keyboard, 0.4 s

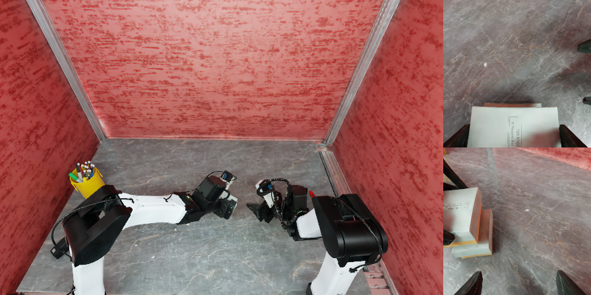R 125 754 470, -68 41 62, 68 1 74, 63. L 9 740 467, 42 69 59, 81 1 -58, 79. Camera 815, 0 71 71, 100 0 0

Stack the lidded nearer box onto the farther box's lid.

L> f10 s1 x3
